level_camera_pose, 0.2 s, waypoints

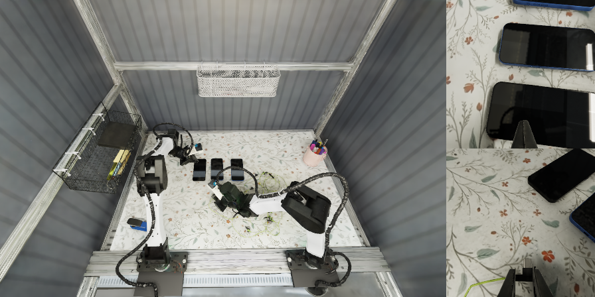R -46 850 390, -61 63 48, 61 -1 79, 18. L -158 839 595, 63 77 9, 13 1 -99, 0. Camera 894, 0 77 63, 100 1 0
R488712347439563548561499579018 L461710399563577509513501401000

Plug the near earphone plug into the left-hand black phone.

R484712351454564562579498561000 L461717398563577508513500401000
